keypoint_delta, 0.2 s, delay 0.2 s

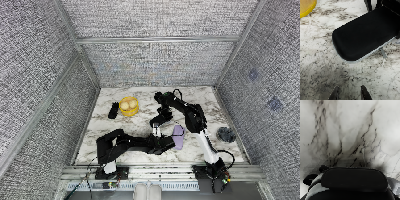R 96 862 529, 2 100 -3, 56 -3 -83, 82. L 19 822 374, -6 60 79, 100 4 5, 27. Camera 885, -2 77 64, 100 2 0

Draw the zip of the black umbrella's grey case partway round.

R486494481509497500481503510 L518515502497497501506499502
